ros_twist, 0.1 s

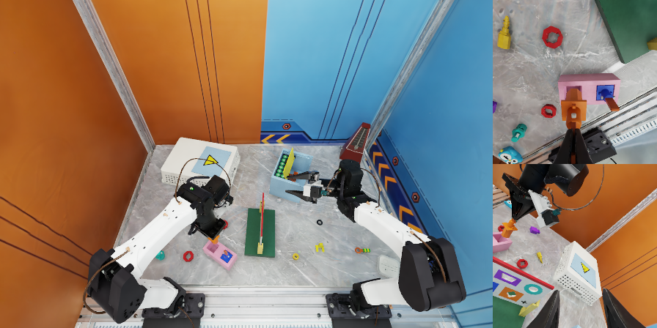R 309 -81 274, 17 98 -9, 72 -6 69, 45. L 191 182 162, 5 -4 -100, -58 -81 1, 5. Camera -127 61 900, 64 0 -77, 0 -100 0

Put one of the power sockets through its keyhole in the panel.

right_twist: {linear: {x: 0.000, y: 0.000, z: 0.000}, angular: {x: 0.00, y: 0.00, z: 0.00}}
right_gripper: {position: 0.046}
left_twist: {linear: {x: 0.041, y: -0.049, z: 0.042}, angular: {x: -0.28, y: -0.42, z: -0.47}}
left_gripper: {position: 0.000}
